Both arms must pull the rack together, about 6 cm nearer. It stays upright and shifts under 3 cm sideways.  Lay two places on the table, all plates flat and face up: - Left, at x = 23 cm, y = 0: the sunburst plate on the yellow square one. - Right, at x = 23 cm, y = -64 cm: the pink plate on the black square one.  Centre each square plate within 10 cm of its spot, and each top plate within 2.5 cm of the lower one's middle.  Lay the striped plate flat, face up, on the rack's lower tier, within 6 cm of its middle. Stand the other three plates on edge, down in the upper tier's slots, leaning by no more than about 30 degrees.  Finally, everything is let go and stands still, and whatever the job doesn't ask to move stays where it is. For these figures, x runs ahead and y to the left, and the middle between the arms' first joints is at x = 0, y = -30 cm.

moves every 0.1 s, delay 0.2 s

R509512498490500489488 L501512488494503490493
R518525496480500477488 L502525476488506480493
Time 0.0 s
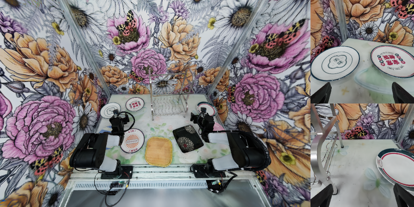C549 R592670368504531595600497497094 L427670365474522594596499527093

R526525500474500469478 L498528458485507468482
R533517503473501465484 L494529446483507460486
R536512505472501463475 L494525438484506455478
R536513504471501463483 L498525435485506452485
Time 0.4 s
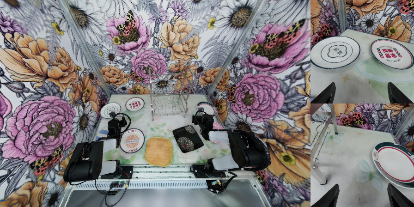C549 R595676368510545589598478500071 L424673358480532593595484526076

R535517502470501463477 L503523437486506454479
R535519501469501463486 L507522440488506455487
R531516500469500463492 L512518444491505457483
R528511501470499464500 L512509448495504459489
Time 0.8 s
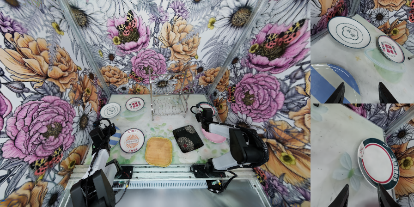C549 R604677373528558577584447509041 L413674339490544589581452533048

R522507502471498464500 L510499452499502463492
R517506503472497465500 L508493455502500467500
R507506505477497472500 L508495456504498467500
R501506506483497478500 L507497458506496467500
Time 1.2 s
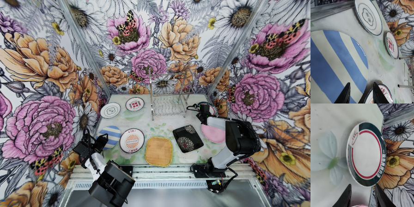C549 R611680376548563561563427527036 L408678321499552585554428545033

R501503503489498486500 L506500464508495470500
R502500500493499491500 L503501471509495475500
R503498500496500495500 L503499481509496482500
R502498501498501496500 L500498488508496486500
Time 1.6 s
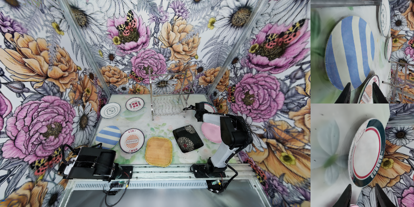C549 R611683378557562554547422541036 L403682305506552585519415550032

R501497501499501497500 L501494495507497491500
R501498501 L503491500505499495500
L504489502505500497500
L504488503504500497500
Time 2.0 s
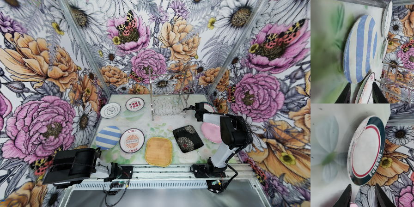C549 R612682377559561553544421542036 L402685300508548588505412547032

L504489503504499496500
L503489503504499496500
L503490503504499497500
L502491502504499497500
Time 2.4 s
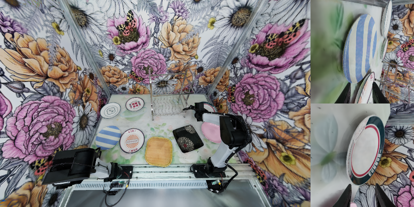C549 R612682378560561552543421543036 L402685300509547588505412547032

L502494501503499498500
L501497501
hold
hold
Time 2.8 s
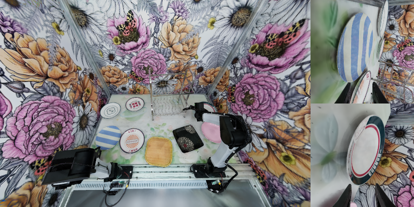C549 R612682377560561552543421543036 L403683301509544589502410544032

hold
hold
R500510503 L499511500
R500521506 L496520500
R501529507 L497528502
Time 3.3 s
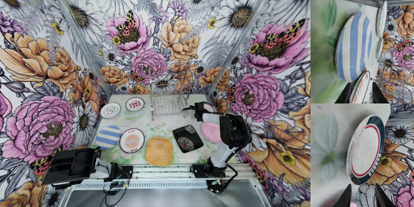C549 R612682377560561552543421543036 L403682301509543590502410543032

R502529507 L499532503
R506518509503500501500 L500529506
R509511510504500501500 L499526508
R512506511503500501500 L498519511
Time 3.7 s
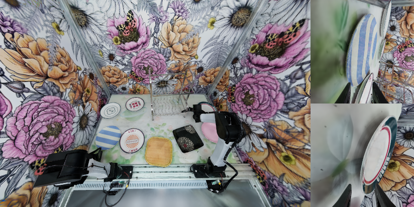C549 R612692379560562550543422545036 L402689301509543590501410543032

R514502513503500501500 L498514513
R515500515503500501500 L498510514
R515502514 L498508515
R510502510 L496505510
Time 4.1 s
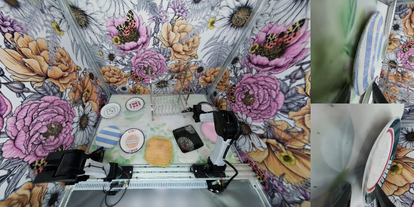C549 R614694382561562550543421544036 L403694304510543590502410543032

R506502506 L495505505
R504502502 L496505501
R503502502 L497505501
R503501501501499501464 L498505500498500502468
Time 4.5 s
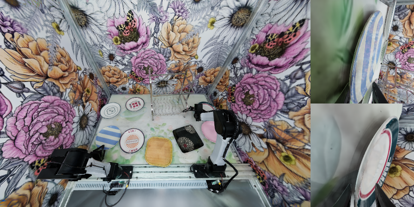C549 R616694384561561551543421544036 L403694307509542590501409542032

R503501501501499501464 L499504500497501502468
R503500501501500501486 L500502501498501501489
hold
L501500500
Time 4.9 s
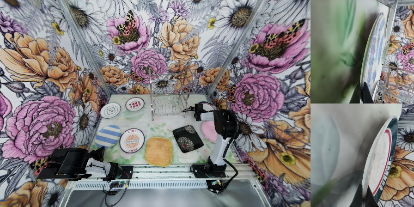C549 R617694385560561552543421543006 L402695307509544590502410544004

R501500499 L501499499
R498498496502500497496 L501498494502500499497
R494496493505500494496 L500497489504500499497
R493489492506500493496 L500487489504500499497
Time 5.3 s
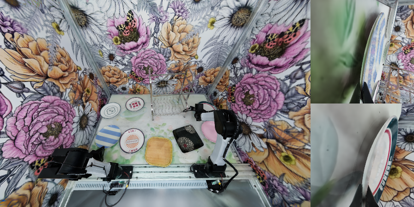C549 R617695385560561552543421543006 L402696308509544589503410544004

R495481492506501493496 L500476492505501500497
R496468496505501494496 L502465498505501500497
R497456498504501495496 L502457501506501499497
R499443500504502496496 L502453503507500498497
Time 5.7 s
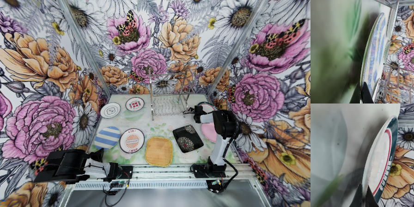C549 R616696383561558554540418541006 L402694304509546589503411545004

R500434502506502497496 L502452504507499496497
R500442505507502497496 L503463504507498495497
R500455505507502497496 L503473504507498495497
R500470503505502497496 L502482504507498494497
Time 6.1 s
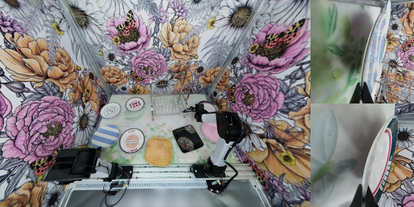C549 R616687381561558554539419543006 L402684303509546588507411546004

R500477502504502497496 L499484504507498496497
R500475503506502497496 L497485504507498497497
R500473505507503497496 L496486504507498498497
R500473505507502497496 L496487503507498499497
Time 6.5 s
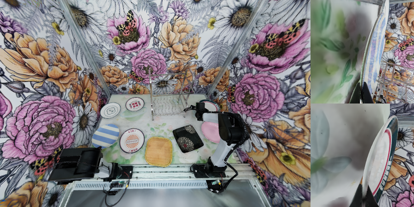C549 R616684381561558553539419544006 L403682304510546588504411546004

R500477505507502498496 L497489504507498499497
R501485504505501499496 L498491503506498499497
R501495502 L498493503505498500497
L498496502503499501497
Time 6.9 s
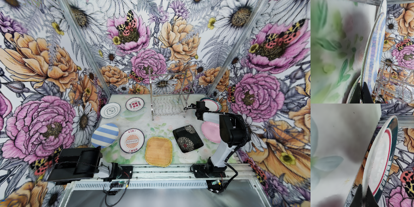C549 R615678382563554555538416539006 L403680304511543589502410543004

R500501502 L498498501
R500501502
R500502501
R500502501
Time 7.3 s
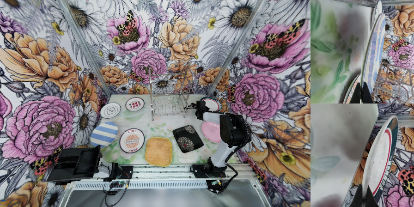C549 R616677382564553555537415538006 L402679304510540591502408540004

R500503500
R500504499
R500504499
R500504499
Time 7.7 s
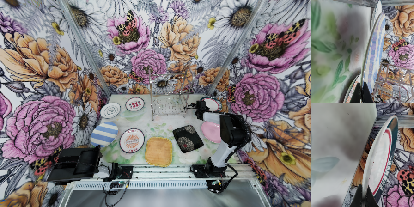C549 R616677383564553556537415537006 L402679305509540591502408540004

R500504499
R494493497498494511496 L515498507499504498497
R489483495497488522496 L530495514498508497497
R486459494500485530496 L546492521497512496497
R490436495506486533496 L557492523497514494497
R487426496509487532496 L559493522496514492497
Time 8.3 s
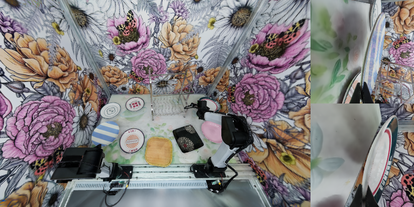C549 R614676382555560558543420542006 L406677307514541590506409540004

R481429493508486532496 L557494520496514491497
R475438490506486530496 L555494518496514492497
R471441488505486529496 L551493517497514494497
R467440486506486527496 L548492516498513496497
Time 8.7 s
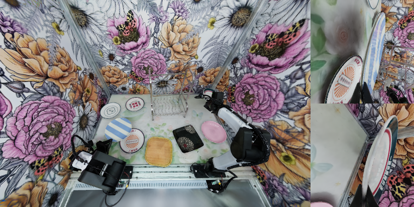C549 R615649383531562572560428536006 L426674314533543584514410541004

R464436486507486525496 L544491516498513498497
R461434485509486524496 L540491515498510499497
R459433485509487522496 L534491517499507502497
R457434484509487522496 L530492518500503504497
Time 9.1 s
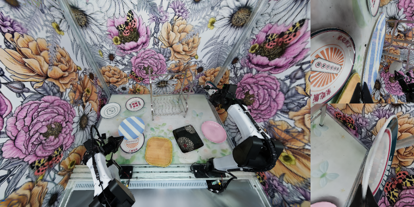C549 R608629381510560579570439537006 L447669317555542572521409537004

R455435484509487521496 L527490521503500505497
R453435484510486520496 L524486524506495506497
R449435483510485520496 L522482528510492506497
R447434483510484520496 L522477532513488505497
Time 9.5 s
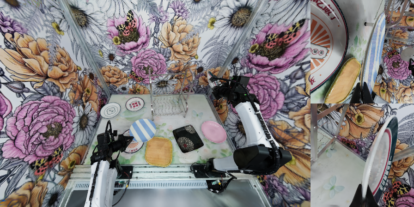C549 R600608379494551586577447536006 L465669314569546556527412539004

R447433483510485520496 L522472536516485503497
R447435484509485520496 L524466540519481500497
R448440486508484521496 L526461544521478497497
R447447489506483522496 L532455545522474495497
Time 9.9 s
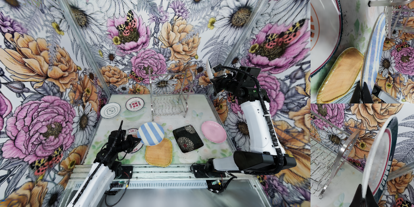C549 R587587375477536590580455538006 L478670311571553546536416541004

R446454493504483523496 L537447546524472491497
R445463495500482524496 L544439546525470489497
R445467496498482524496 L551428549526468484497
R452481498494483524496 L557421550527467481497
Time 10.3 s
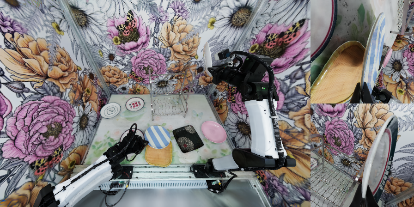C549 R572567372460520590583465544006 L491677308564563543547423543004

R457494499491484523496 L561420549527466479497
R468517504485486520496 L562424547527466479497
R476533511481488518496 L561431544525466481497
R487547519480491514496 L554436543524468481497
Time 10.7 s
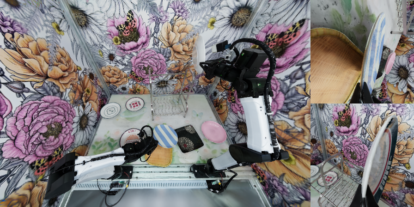C549 R559561371445513582581485556006 L509675310554566552551425542004

R494551522482493511496 L548439542523469482497
R496542525490495507496 L540441540522472481497
R497531526497496505496 L536442537521475482497
R495526526500496503496 L520446532519478483497
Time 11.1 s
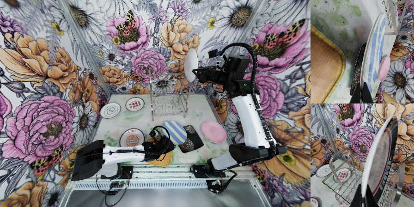C549 R556576376439522576579508561006 L527672314547562562548423542004

R494526525500496502496 L508449529518480483497
R494517518501496502496 L499452527518481484497
R495509510501496502496 L498453526517481484497
R496501504502496502496 L499453525517482484497
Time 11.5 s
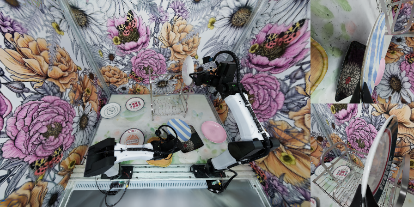C549 R556586383439525575579512560006 L535670316545560566545421542004

R496497501502496502496 L499453525517482484497
R496498501502496502496 L500454525517483485497
R496500501501496502496 L500456523516485485497
R497501501501496501496 L500460521515486487497
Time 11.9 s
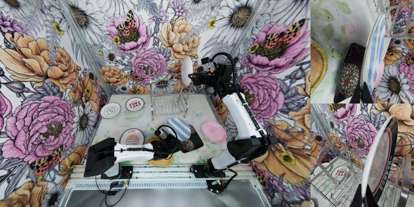C549 R556588385439524575579512561006 L534669317544558568542420542004

R498503501 L497466519513488489497
R499504501 L496472516511489492497
R499504501 L495477513509491494497
R500503501 L494483511507492496497
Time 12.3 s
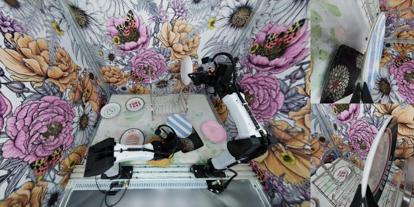C549 R555587385436522573577512563006 L536663320544550574534414538004

L494489507505494498497
L495495505503496499497
L497499502
L499502500
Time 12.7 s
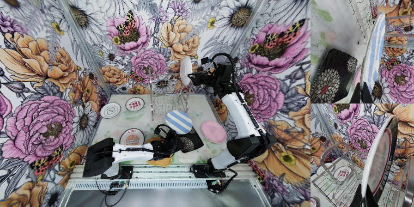C549 R555588385435523573576513564006 L535658322541543580527410535004

L499503499
L500503499
L500504499
L500503499
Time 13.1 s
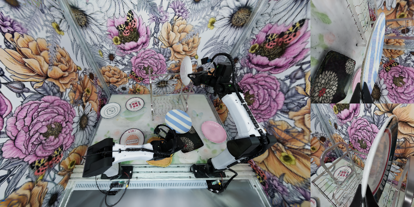C549 R555588385435523573576513564006 L535657323540542581526410534004

L500503499
L500503499
L500503499
L500503499
R501504499 L500505515499498501497
R501509497 L500508530499496502497
R501513497 L502509543499494502497
R501510494502501499496 L503513552499493502497
R502502492505501499496 L504515550499494502497
R501496491507500500496 L507514547498496502497
R500496490508500500496 L508512546499497502497
